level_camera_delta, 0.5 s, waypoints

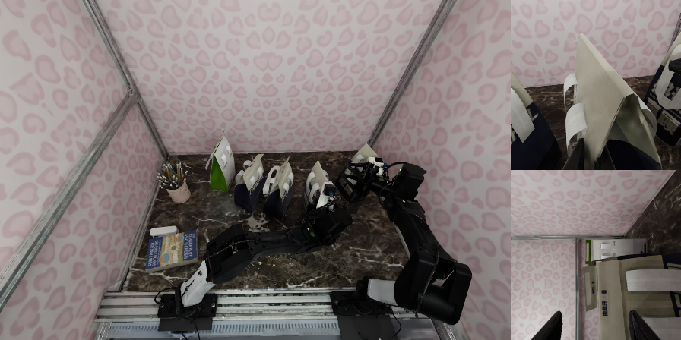R 318 596 481, -78 8 62, 8 100 -3, 53. L 228 666 431, 13 18 97, 99 3 -14, 12. Camera 893, -1 77 64, 100 1 0

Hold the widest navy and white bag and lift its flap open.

R500500500500500500501 L502507507499506499489
